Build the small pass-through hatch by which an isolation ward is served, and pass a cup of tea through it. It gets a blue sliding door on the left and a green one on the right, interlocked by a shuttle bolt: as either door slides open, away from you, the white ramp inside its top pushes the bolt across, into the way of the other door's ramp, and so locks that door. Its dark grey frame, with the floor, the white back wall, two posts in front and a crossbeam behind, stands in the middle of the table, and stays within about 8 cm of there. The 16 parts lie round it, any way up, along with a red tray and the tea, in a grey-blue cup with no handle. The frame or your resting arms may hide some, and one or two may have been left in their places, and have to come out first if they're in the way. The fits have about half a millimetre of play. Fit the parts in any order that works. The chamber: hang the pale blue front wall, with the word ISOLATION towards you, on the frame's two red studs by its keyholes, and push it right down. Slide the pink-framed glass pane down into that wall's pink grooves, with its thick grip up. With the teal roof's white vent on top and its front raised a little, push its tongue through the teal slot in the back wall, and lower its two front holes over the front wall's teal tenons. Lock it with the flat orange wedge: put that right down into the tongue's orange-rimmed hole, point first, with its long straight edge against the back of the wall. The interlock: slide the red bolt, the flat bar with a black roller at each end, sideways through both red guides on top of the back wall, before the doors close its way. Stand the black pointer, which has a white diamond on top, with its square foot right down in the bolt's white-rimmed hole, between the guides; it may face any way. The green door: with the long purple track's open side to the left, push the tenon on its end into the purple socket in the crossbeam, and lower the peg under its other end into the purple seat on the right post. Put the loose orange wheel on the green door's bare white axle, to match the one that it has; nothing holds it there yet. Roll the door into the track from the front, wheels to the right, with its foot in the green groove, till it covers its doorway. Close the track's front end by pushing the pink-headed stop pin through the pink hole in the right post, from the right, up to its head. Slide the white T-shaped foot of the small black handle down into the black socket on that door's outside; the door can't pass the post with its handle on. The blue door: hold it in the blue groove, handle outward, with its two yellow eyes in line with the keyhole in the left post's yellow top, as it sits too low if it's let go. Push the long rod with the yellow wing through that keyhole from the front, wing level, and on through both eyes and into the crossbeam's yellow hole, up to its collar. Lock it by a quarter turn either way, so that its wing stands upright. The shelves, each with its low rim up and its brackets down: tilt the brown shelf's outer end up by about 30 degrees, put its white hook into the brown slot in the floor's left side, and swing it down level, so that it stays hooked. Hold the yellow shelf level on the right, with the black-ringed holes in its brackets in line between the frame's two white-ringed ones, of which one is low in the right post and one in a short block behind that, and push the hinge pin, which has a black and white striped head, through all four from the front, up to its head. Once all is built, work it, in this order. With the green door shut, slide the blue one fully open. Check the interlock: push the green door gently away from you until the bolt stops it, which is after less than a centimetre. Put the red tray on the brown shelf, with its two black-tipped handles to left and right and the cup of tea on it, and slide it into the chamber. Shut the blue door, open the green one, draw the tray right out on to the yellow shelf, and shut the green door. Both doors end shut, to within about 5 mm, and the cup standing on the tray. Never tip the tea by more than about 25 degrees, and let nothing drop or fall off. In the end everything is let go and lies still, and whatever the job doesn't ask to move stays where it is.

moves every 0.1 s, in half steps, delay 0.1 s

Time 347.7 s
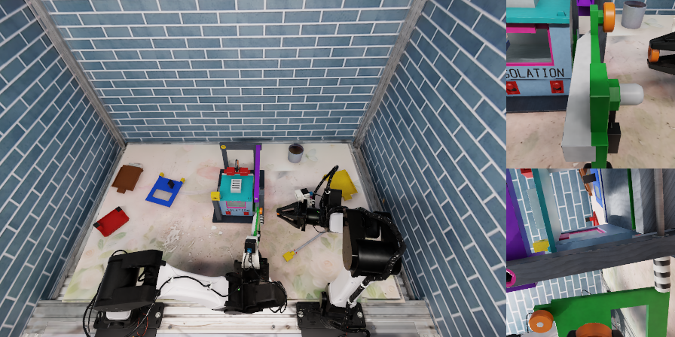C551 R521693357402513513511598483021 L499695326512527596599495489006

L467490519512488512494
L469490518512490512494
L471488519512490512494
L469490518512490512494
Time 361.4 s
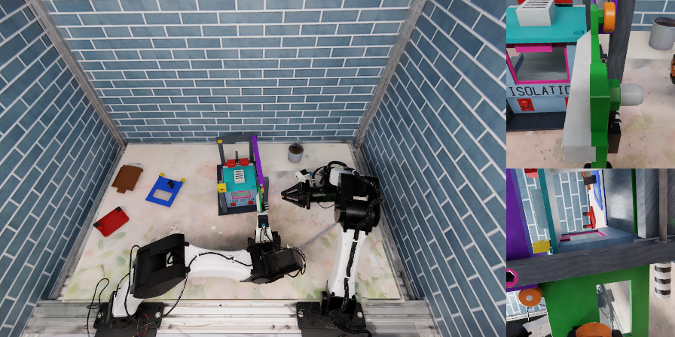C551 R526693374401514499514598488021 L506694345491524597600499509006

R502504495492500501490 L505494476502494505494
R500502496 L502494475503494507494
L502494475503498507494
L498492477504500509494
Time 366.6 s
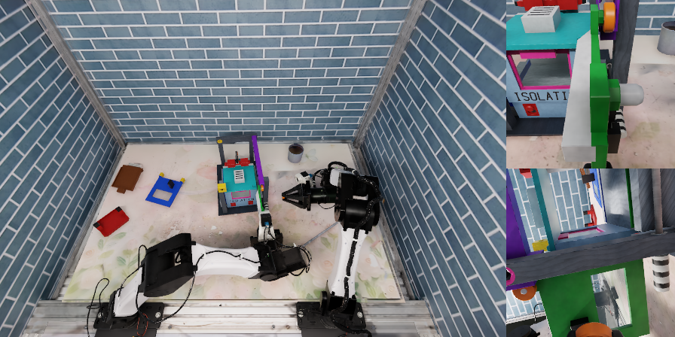C551 R526693374401513499514598485021 L506693347487522597599502513006

hold
hold
L502506499
L500506500
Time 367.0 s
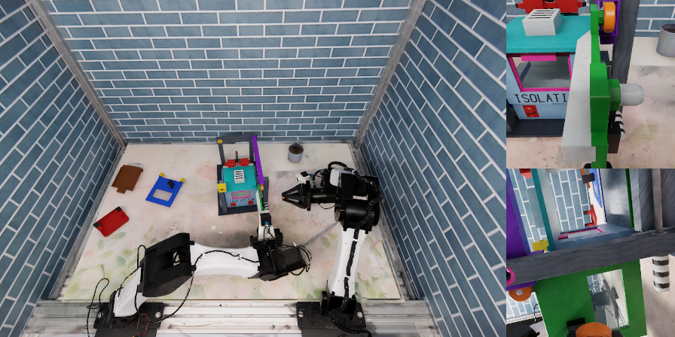C551 R526693374401513499514598485021 L506692347487522597599502512006

L500504500
hold
hold
hold
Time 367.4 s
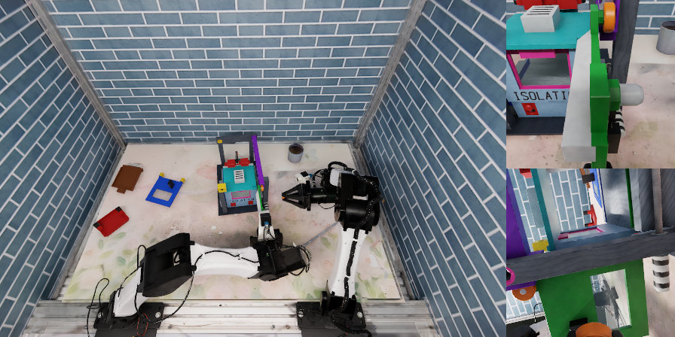C551 R526693374401513499514598485021 L506693347488523597599502512006

hold
L500500504
L500500504
L499500507
L500500509
L500500509
L500498511
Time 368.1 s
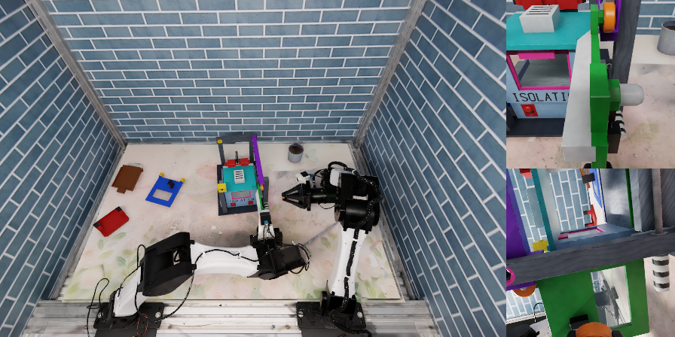C551 R526693374401513499514598485021 L505693348487522597599502513006

L500498509
L500498509
L500498509
L500500511
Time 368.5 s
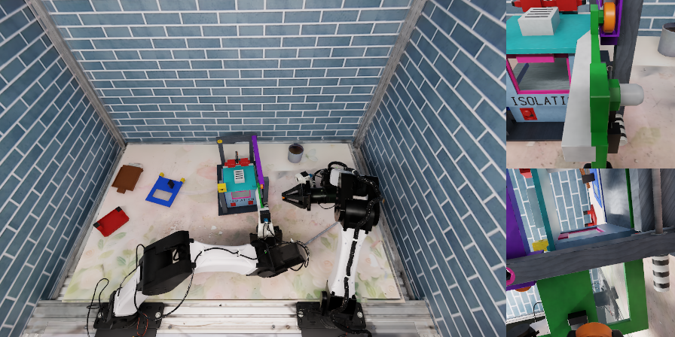C551 R526693374401513499514598485021 L505693350487522597599502513006

L500500511
L500500511
L501500506
hold
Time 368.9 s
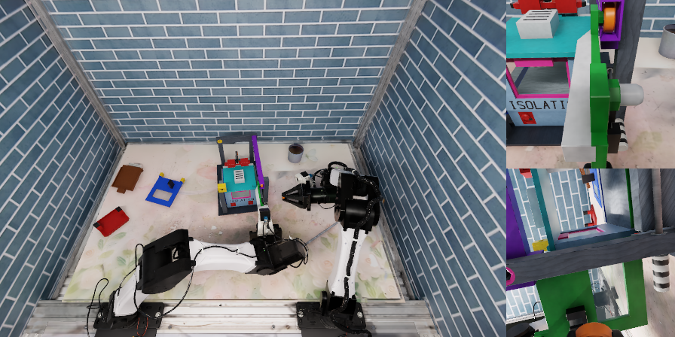C551 R526693374401513499514598485021 L505693351487522597599502513006

hold
hold
hold
L502502504
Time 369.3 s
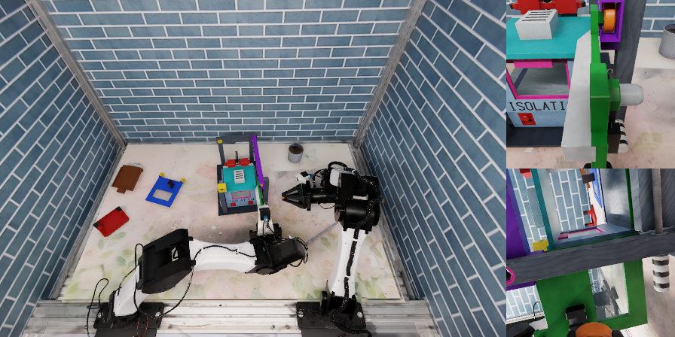C551 R526693374401513499514598485021 L505693351487522597599502513006

L501500506
L500500509
L499500512
L499500512
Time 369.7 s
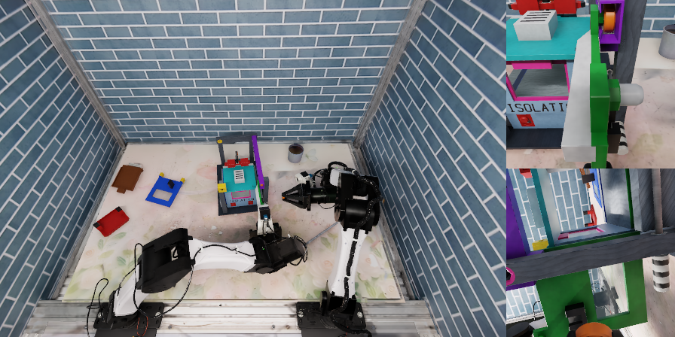C551 R526693374401513499514598485021 L505693353487522597599502512006

L501500513
L501500513
L501500513
L501502508
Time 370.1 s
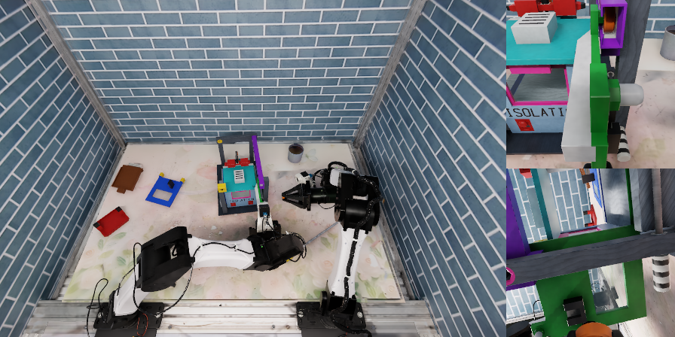C551 R526693374401513499514598485021 L505693354487523597599502512006

L502502504
hold
hold
hold
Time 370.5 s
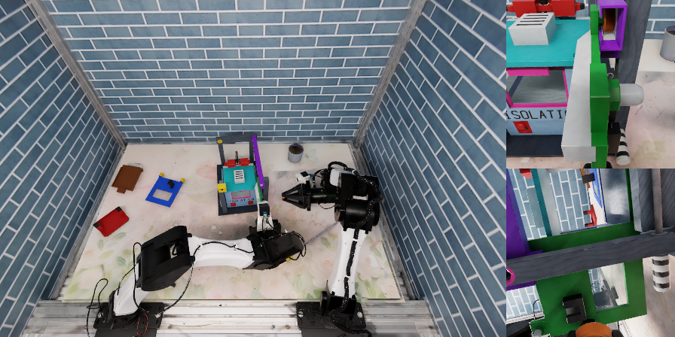C551 R526693374401513499514598485021 L505693355488523597599502512006

L499500507
L498502514
L498500521
L497500523
L498500516
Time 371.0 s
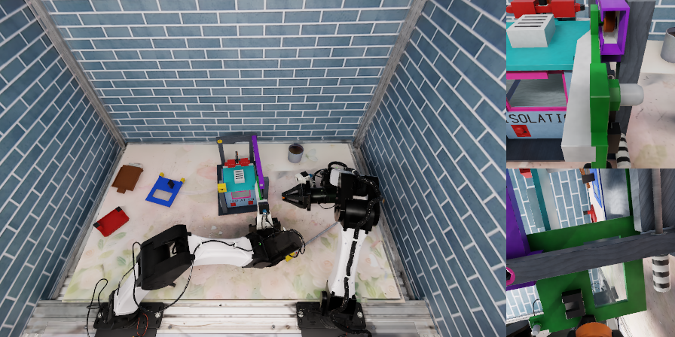C551 R526693374401513499514598485021 L505693357488523597599501512006

L498500514
L499500513
L499500513
L498500516
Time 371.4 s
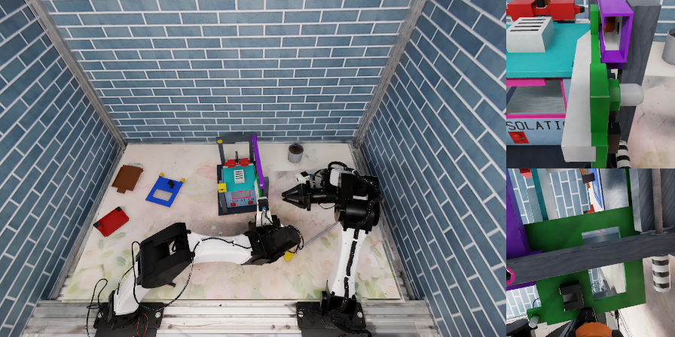C551 R526693374401513499514598485021 L504693360488523597599502512006

L499502518
L498502516
L500502509
L500502504
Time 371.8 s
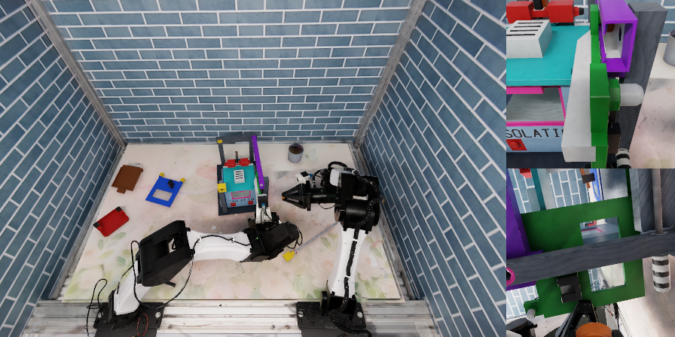C551 R526693374401513499514598485021 L504693362488523597599502512006

hold
hold
R491486495504498498490
R482472489508498499490
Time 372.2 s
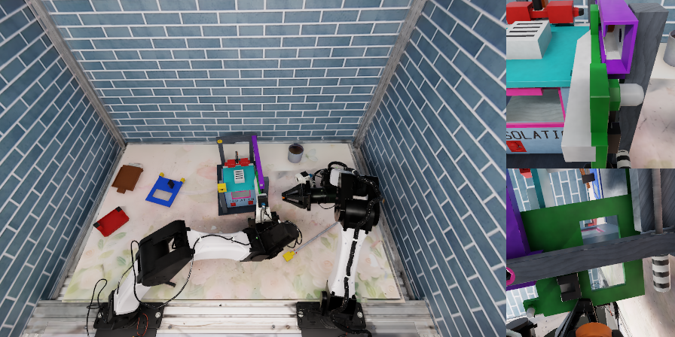C551 R526693373401513499514598485021 L504693362488523597599502512006

R472442477516496497490
R466418469524496496490
R462422473525494497490
R461438478519494498490
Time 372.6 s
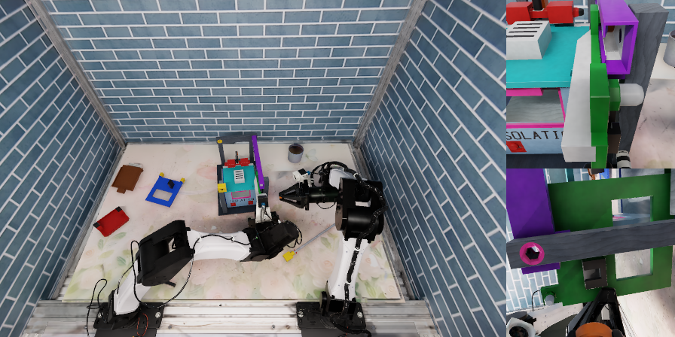C551 R521682368401516497516599495021 L504693362488523597599502512006

R466472493510494502490
R471496500502496505490
R476504506499496507490
R478500505500496509490
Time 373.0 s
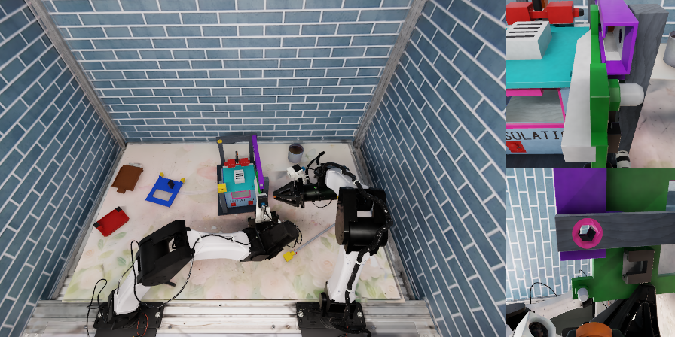C551 R516679365402517494517599499021 L504693362488523597599502512006

R484494509502496510490
R484494509502496510490
R483494512501496513490
R483496512500496511490
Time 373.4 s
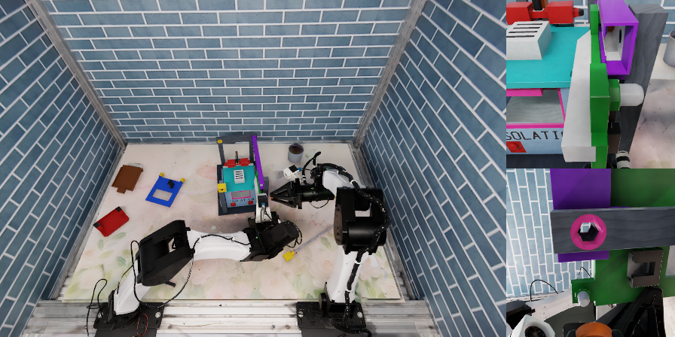C551 R514679364402516492516599500021 L504693362488523597599502512006

R482498513500496511490
R482498513500496511490
R486498513500496511490
R491500515500498511490
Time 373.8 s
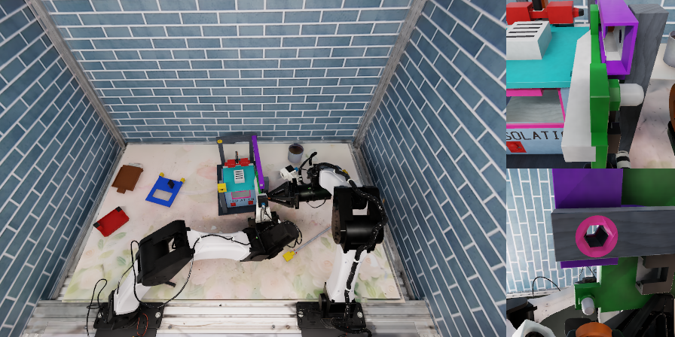C551 R511678364402514489514599501021 L504693362488523597599502512006

R495500513500500509490
R496500511500502509490
R497498512501502508490
R496498511501502506490
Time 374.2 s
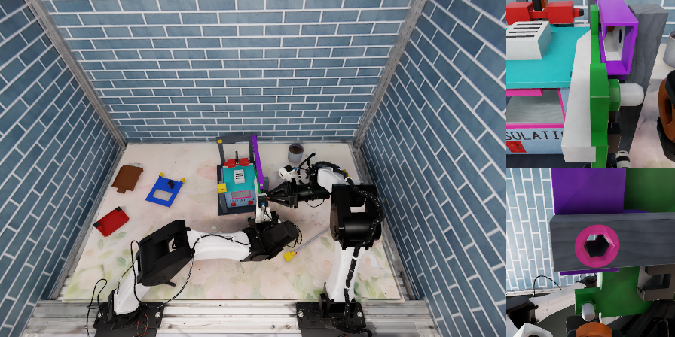C551 R511678365401512489512599501021 L504693362488523597599502512006

R497500508
R498502505
R499504503
R500506500
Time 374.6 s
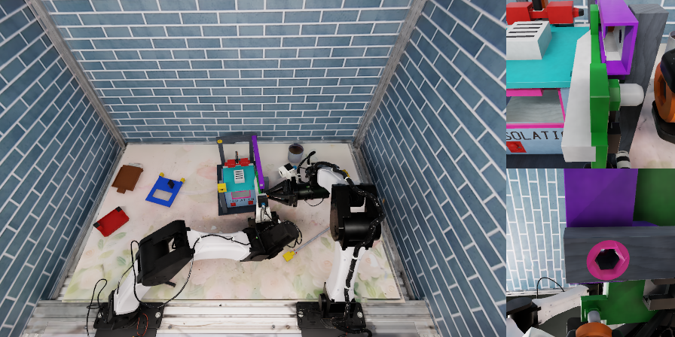C551 R511678366401510489510599502021 L504693362488523597599502512006

R500506500
R500506500
R500504500
hold
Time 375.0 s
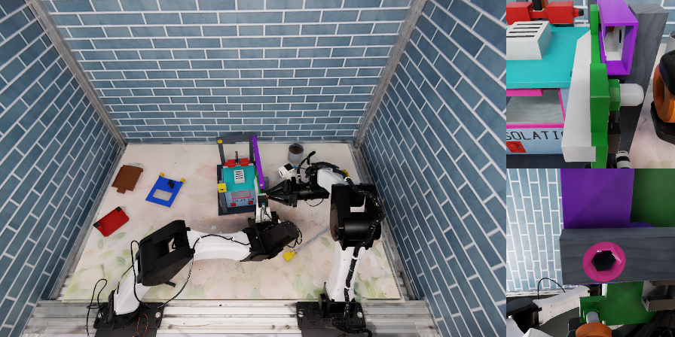C551 R511678366401510489510600501021 L504693362488523597599502512006

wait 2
R502502499500496500490
R502502499498492501490
R502498499498490501490
R501488493500488500490
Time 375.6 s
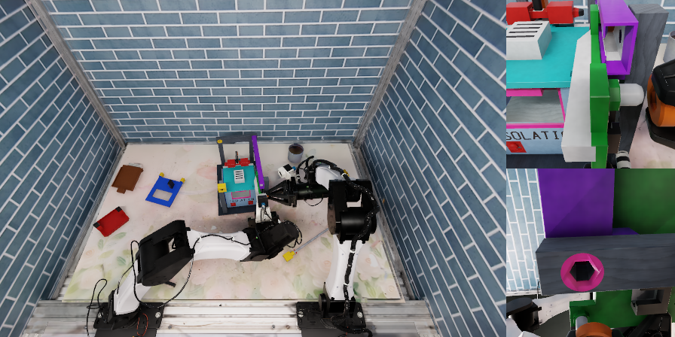C551 R511681368401509487509600499021 L504693362488523597599502512006

R502480484501486497490
R502478484503492497490
R501482482497494497490
R502488484494496496490
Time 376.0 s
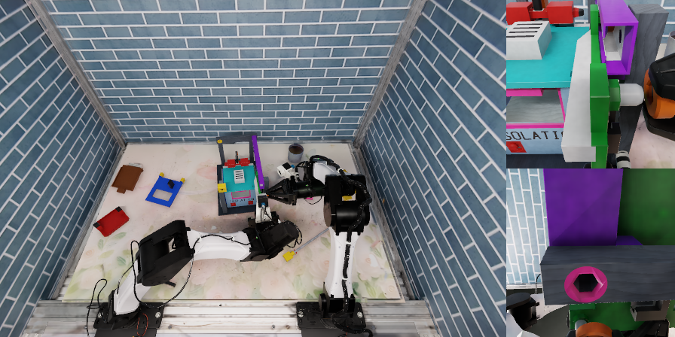C551 R511680368402509485508600504021 L504693362488523597599502512006

R502490486491496495490
R503490488489496496490
R501488488490498498490
R502486490488498499490
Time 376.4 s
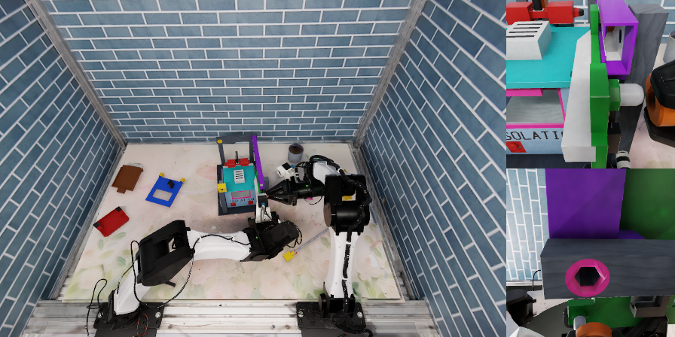C551 R511680367402510483509599506021 L504693362488523597599502512006

R500486491487500499490
R500486491485500500490
R500486491485500500490
R500486491485500500490
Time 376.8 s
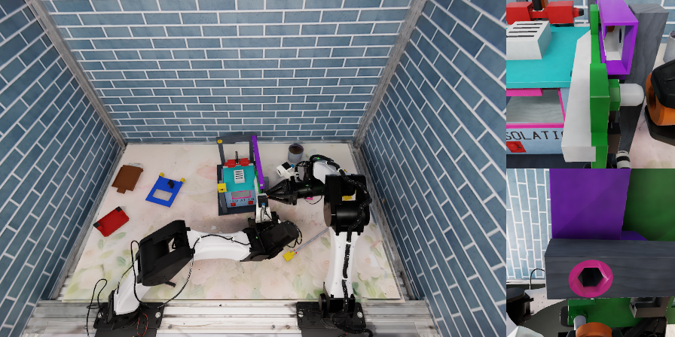C551 R511680367402511483510599507021 L504693362488523597599502512006

R500488491485500500490
R501488488483500501490
R501488488482500499490
R501488488482500499490
R501488487480502500490
R498486486477504502490
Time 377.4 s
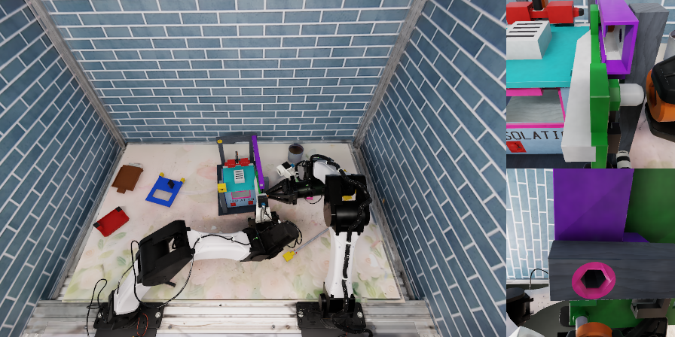C551 R511680367402511483510599507021 L504693362488523597599502512006

R497484484475506503490
R497484484477508504490
R496486491483508506490
R496492502494508505490
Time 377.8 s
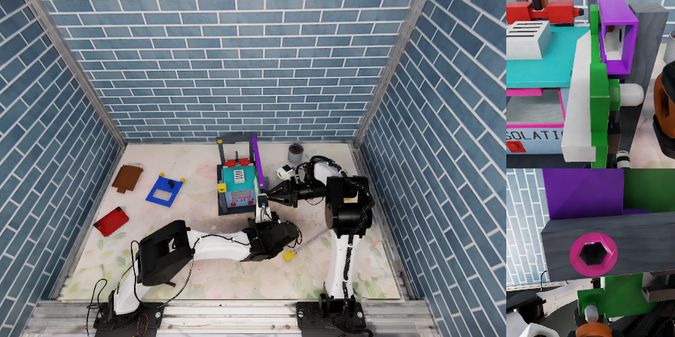C551 R511677363402509483511599491021 L504693362488523597599502512006

R496500511503508507490
R495504513511506506490
R497504517519506507490
R495506518523504507490
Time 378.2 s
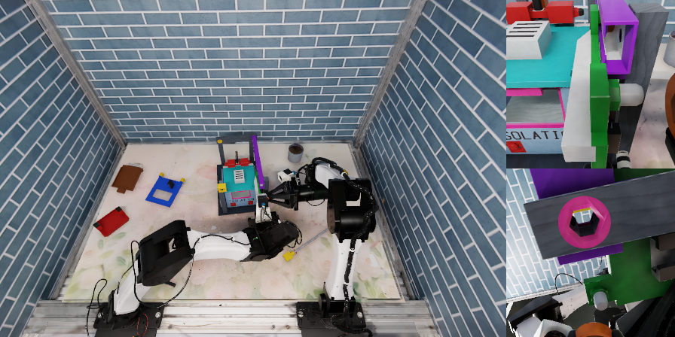C551 R511676362401507485510598480021 L504693362488523597599502512006

R495506518525504506490
R496508520527502506490
R497506519528502505490
R497506519528502505490
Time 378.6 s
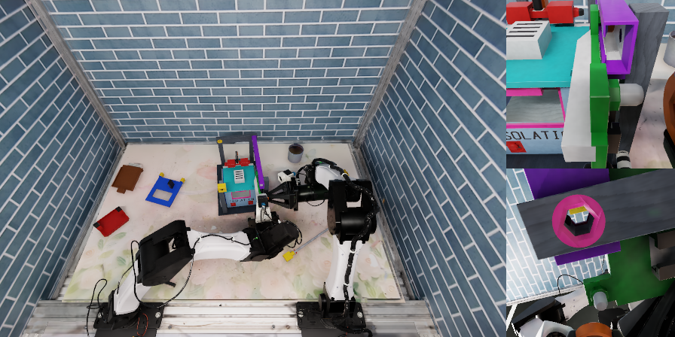C551 R511676362401506486509597480021 L504693362488523597599502512006

R497506519528502505490
R497506517526502504490
R498506514523500503490
R499506513521500502490
